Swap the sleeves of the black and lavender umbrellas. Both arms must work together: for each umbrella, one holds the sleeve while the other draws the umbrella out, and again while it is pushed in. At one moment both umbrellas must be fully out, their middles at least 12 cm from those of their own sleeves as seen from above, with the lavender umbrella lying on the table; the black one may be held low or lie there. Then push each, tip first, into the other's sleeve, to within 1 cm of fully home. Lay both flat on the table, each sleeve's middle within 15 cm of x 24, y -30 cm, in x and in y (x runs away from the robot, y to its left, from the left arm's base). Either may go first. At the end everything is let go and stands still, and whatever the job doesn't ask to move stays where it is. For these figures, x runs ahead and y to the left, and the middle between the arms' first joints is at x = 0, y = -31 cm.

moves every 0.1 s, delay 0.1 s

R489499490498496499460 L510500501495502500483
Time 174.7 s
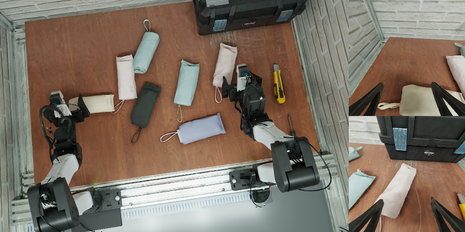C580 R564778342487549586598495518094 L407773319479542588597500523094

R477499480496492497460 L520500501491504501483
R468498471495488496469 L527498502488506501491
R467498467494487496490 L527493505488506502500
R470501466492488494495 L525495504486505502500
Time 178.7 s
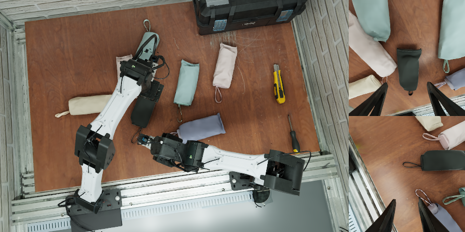C580 R490775274453586519537500593046 L478773324499600503593502464078

L501501492496501501500
L501501493496501501500
L501501494496501501500
L501501496
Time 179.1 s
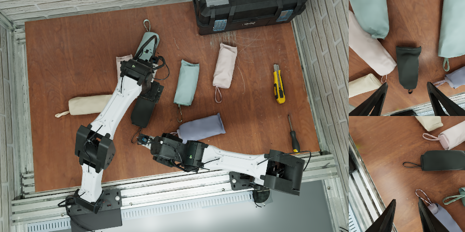C580 R490775274453586519537500593046 L478773323499600501593501463078

L500501497
hold
hold
hold
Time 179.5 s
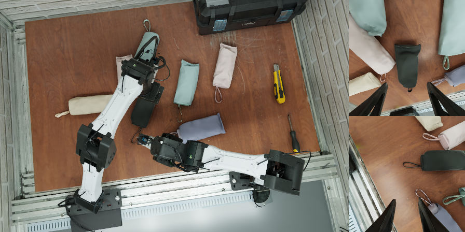C580 R490775274453586519537500593046 L478773322498600498593501463078

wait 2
L499514498501500500490
L498529494501500500490
L498531493501500500495
L500526497503500499500
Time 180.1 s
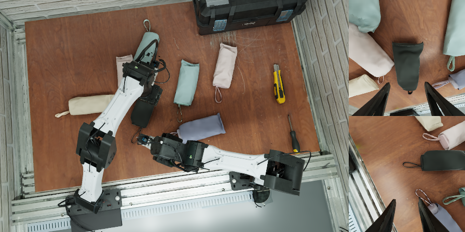C580 R490775274453586519537500593046 L476782318496600493593501463068

L503517506507499497500
L502515506506499497500
L502513505505499498500
L502509506505499498500
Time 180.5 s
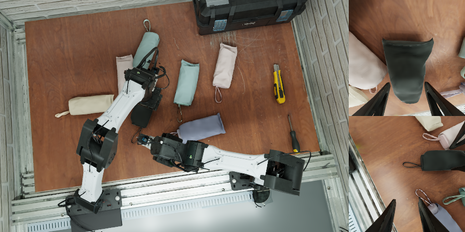C580 R490775274453586519537500593046 L477789319497600496593501462068

L501510504504499498500
L500511502503499499500
L500510501
L500508501
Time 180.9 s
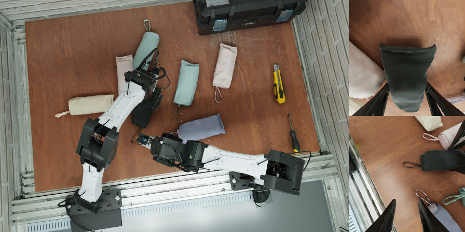C580 R490775274453586519537500593045 L477792320498600498593501462068

L499509500
L498511499
L498512499
L498510499
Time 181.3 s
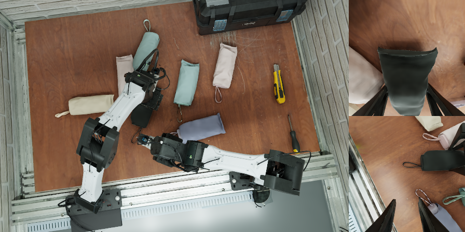C580 R490775274453586519537500593045 L478793320499600499593501462068

L498508498
L498507498
L497506497
L497506497
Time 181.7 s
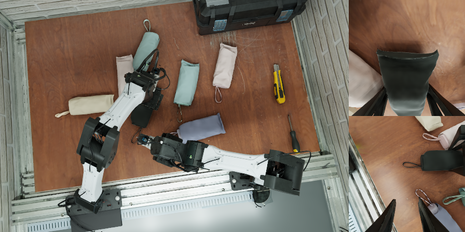C580 R490775274453586519537500593045 L478794321499600500593501462068

L497506497
L497505498
L498503499
hold
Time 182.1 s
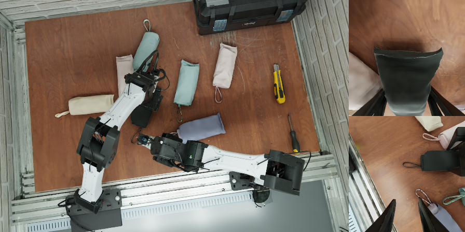C580 R489775274452586519537500593045 L477795320499600499593501462068

hold
hold
hold
L500500500500500500475
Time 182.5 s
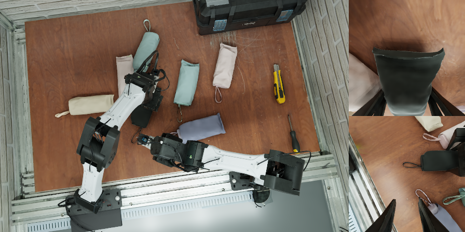C580 R489775274452586519537500593045 L477795320499600499593501463068

L500500500500500500475
L500500500500500500486
L500500500500500500488
L500500500500500500489
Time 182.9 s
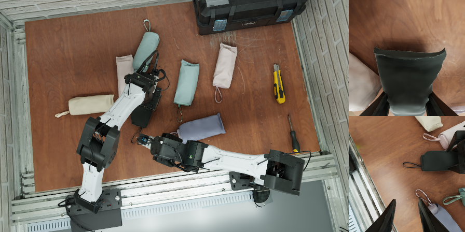C580 R489775274452586519537500593045 L477795320499600499593501463054

L500500500500500500490
L500500500500500500490
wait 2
L500496500
L500493500
L500482500
L500472500500499500490
L498463499500498500490
L497456500501497499490
L486458495502491499490
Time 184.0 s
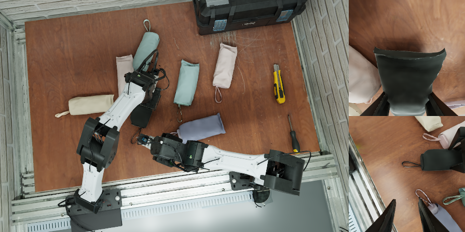C580 R489775274452586519537500593045 L477792319497600497593501464054

L477459490503485499490
L466464485503479499490
L458472482503476499490
L470479487503482499490
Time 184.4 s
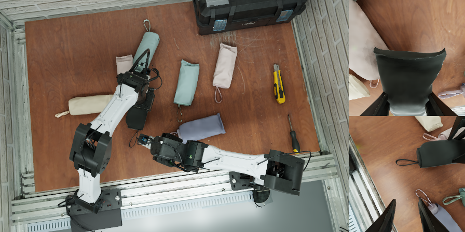C580 R489775274452586519537500593045 L466786313497600495598502483054

L473483487504481498490
L474483488505480498490
L472483481505477498490
L471481481506474499490
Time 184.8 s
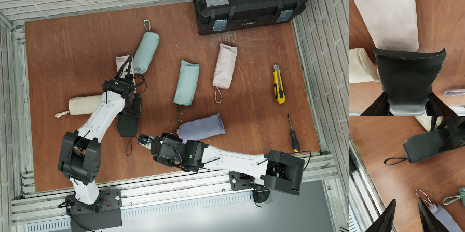C580 R489775274452586519537500593045 L457786306498600493600503503054

L475482480506474499490
L477484479506474499490
L477485478506474499490
L477486477506473499490
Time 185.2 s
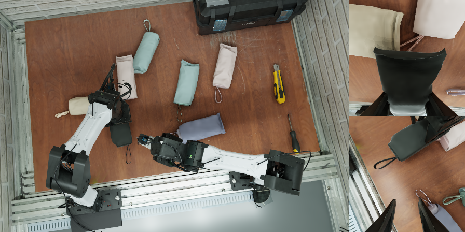C580 R489775274452586519537500593045 L449785296498600494596503528054

L478487477505473499490
L478487477505473499490
L478489477505473499490
L477489476504473499490
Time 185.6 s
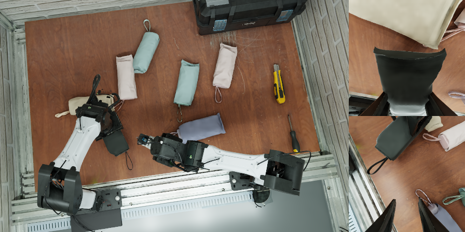C580 R489775274452586519537500593045 L442784287499600495585503553054

L477490479504473499490
L477490483504474500490
L478491486503474500490
L479492489503474500490
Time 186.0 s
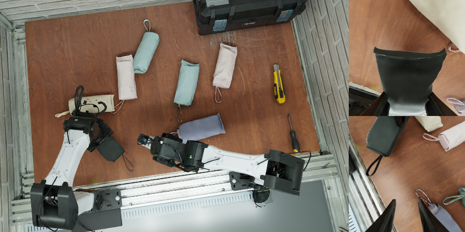C580 R489775274452586519537500593045 L434783282500600497568502574054

L479493491502474500490
L479494491502474500490
R486503498 L481499493502479500490
R471506495 L483503495502483500490
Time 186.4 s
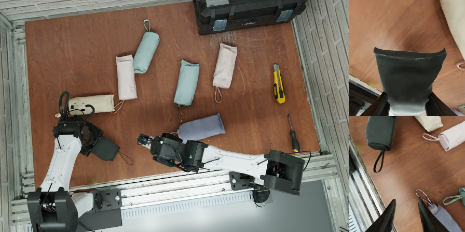C580 R487775273452586518536500593045 L428784279500600496547503588054

R463508494 L486505498503487500490
R460510495 L488511503503491500490
R463508497 L490516505504494500490
R465507499501503500500 L492520506503497500490
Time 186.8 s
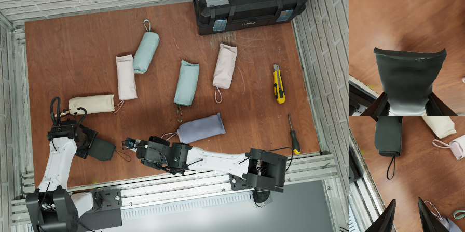C580 R476778271452586517534501594045 L424789278500600496539503592054

R477505500 L494514507503498500490
R482506501501503500500 L495507509504499500490
R485506501501503499500 L496502509504500500490
R484507501 L496501506503500500490
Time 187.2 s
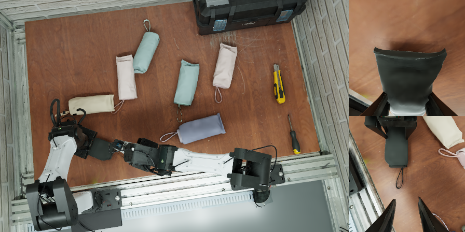C580 R467778270451586517535501594045 L423793279500600497537502593054

R486507500 L497502504
R491507500 L497501503
R494507501501502498500 L497500502
R495507501501502497500 L497500502
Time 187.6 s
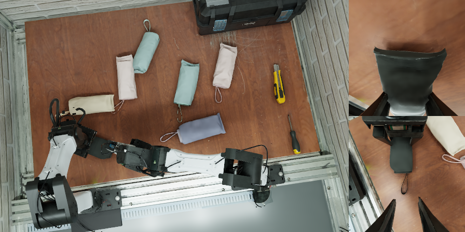C580 R462779269450585517535502594045 L422795279500600498536502593054

R496508501501502497500 L498500502
R496508501500502497500 L498500502
R499509501500502497500 L498499502
R502508501500502497500 L498499501
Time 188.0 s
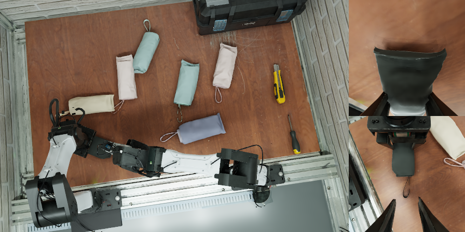C580 R459779269450585518535502594045 L422795279501600498536502593054

R504508501500502496500 L498499501
R504507501501502497500 L498499501
R504507501501502497500 L498499501
R504508501501502497500 L498499501
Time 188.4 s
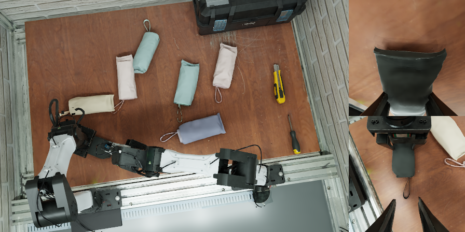C580 R459779269450585518535501593045 L422795279501600498536502593054

R504507502500502497500 L498499501
R504506502 L498499501
R503503501 L499499501
hold
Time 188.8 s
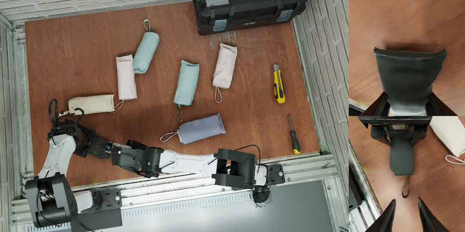C580 R460781269452586519537500593045 L422795279501600498537501593054

L499499501
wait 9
R490508503500506500500
R482515506500512500500
R479519506500514500500
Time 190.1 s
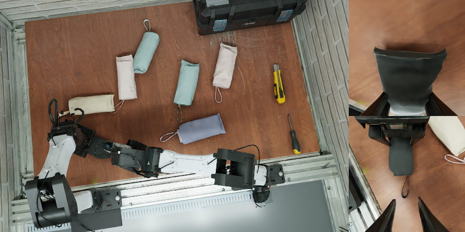C580 R457782270453586521541501591045 L422795279501600498537501593054

R487523503500511499500
R494521501500507499500
R496517501501505500500
R494514502501504502500
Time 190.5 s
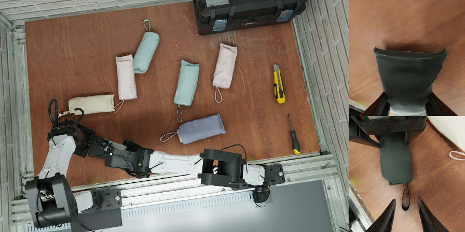C580 R455790271457587525549500587045 L422795280501600499537501593054

R493512501501503502500
R494509500
R496510499
R496511499
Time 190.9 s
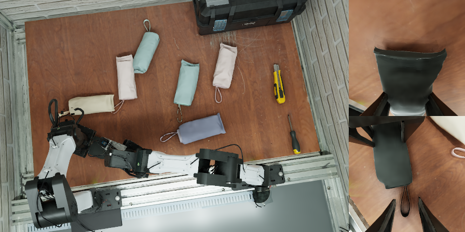C580 R454792272457587526551500586045 L422795280501600499537501593054

R497512498
R498514498
R499512498
R501510498
